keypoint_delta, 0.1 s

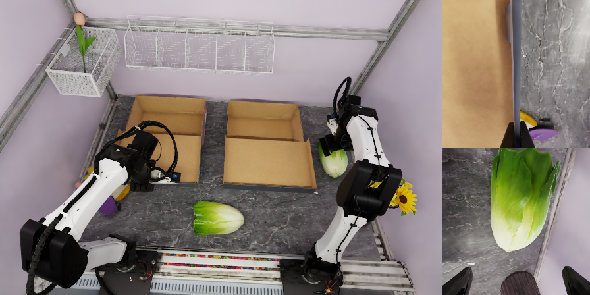R 458 761 493, 28 96 10, 95 -29 11, 91. L -228 767 363, 0 98 21, -4 21 -98, 5. Camera 908, 2 83 55, 100 -2 0

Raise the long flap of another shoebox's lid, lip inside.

R507507508506501506514491491 L497498487501502485500506477
